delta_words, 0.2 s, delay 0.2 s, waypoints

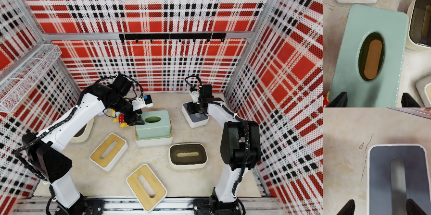R 187 667 553, -18 80 58, 95 -1 31, 63. L -102 557 399, 52 85 13, 26 -1 -97, 63. Camera 795, 0 77 64, 100 1 0

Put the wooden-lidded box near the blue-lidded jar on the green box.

R up 1 tipaway 0 open 1 L left 25 down 4 near 15 tipaway 1 ccw 8 tipright 1 open 1
